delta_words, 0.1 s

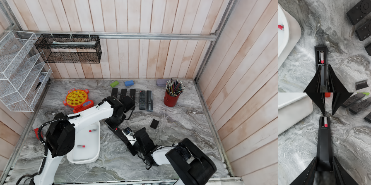R -31 859 353, -57 64 51, 67 0 74, 40. L -111 817 437, -13 97 19, 66 -6 75, 18. Camera 879, 3 77 64, 100 -3 0

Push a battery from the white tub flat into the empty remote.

R close 13 L left 6 down 2 away 6 tipnear 6 cw 1 tipright 7 close 1
